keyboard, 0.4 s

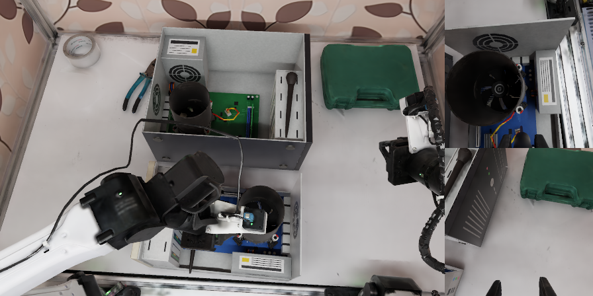R 299 599 269, -12 72 68, 99 1 16, 29. L 0 638 130, 58 82 -2, -14 8 -99, 17. Camera 857, -2 91 41, 100 2 0

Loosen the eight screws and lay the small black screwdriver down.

L> d5 f12 w15 e7 l1 x17
